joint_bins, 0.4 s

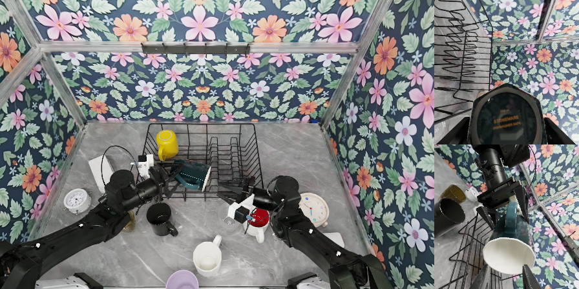R joints 17 69 26 43 -57 -59, 256 -78 235, 27 96 -2, 50 -13 86, 33. L joints -29 74 34 33 23 -83, 320 53 226, 61 -78 -13, 1 -15 99, 76. Camera -115 -57 900, 63 -1 -78, -1 -100 1

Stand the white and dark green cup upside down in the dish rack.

131 85 117 77 173 155 91 134 159 188 61 119 189 93
